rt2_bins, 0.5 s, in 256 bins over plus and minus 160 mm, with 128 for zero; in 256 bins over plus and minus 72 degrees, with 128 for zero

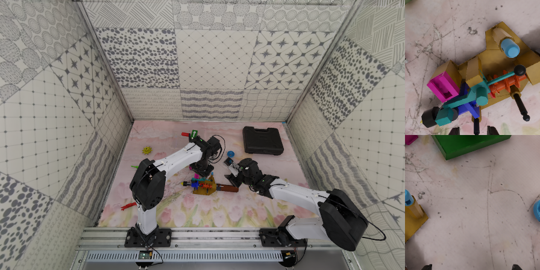R 284 -84 96, 58 45 -68, 72 -67 18, 56. L 261 67 116, 2 -1 -100, -61 -79 0, 24. Camera -116 76 888, 64 -1 -77, 0 -100 2

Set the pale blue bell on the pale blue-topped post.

0 188 116 116 125 150 77 66 130 147 140 127 127 128 187
